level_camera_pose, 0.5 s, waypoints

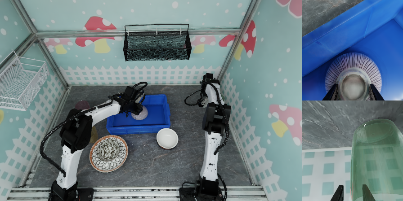R 447 797 640, 71 70 5, -1 -6 100, 28. L -81 809 602, 31 81 50, 85 0 -53, 41. Camera 884, 0 77 64, 100 0 0
R612699410571570505499494600028 L480702401531581550585500447041

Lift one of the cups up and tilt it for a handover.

R612699410571570506499493600000 L480702401531581550585500447058
